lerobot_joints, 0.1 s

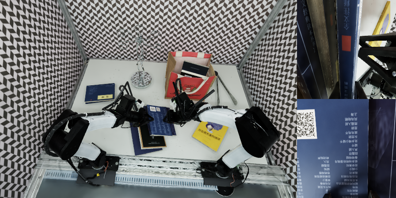R joints 41 91 47 -18 -16 38, 236 -38 51, 15 50 -85, 15 -86 -48, 36. L joints -31 79 27 6 37 -59, 220 55 79, 17 -81 -57, 14 -55 82, 12. Camera -170 45 867, 55 3 -83, 6 -100 0
{"right_j1.pos": 40.6, "right_j2.pos": 90.6, "right_j3.pos": 47.2, "right_j4.pos": -18.5, "right_j5.pos": -16.4, "right_j6.pos": 38.2, "right_grip.pos": 38, "left_j1.pos": -30.8, "left_j2.pos": 78.6, "left_j3.pos": 27.5, "left_j4.pos": 6.3, "left_j5.pos": 36.7, "left_j6.pos": -59.2, "left_grip.pos": 12}

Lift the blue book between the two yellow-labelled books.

{"right_j1.pos": 40.4, "right_j2.pos": 88.8, "right_j3.pos": 47.3, "right_j4.pos": -19.4, "right_j5.pos": -19.9, "right_j6.pos": 36.1, "right_grip.pos": 37, "left_j1.pos": -29.7, "left_j2.pos": 78.4, "left_j3.pos": 24.7, "left_j4.pos": 15.6, "left_j5.pos": 41.3, "left_j6.pos": -63.1, "left_grip.pos": 0}
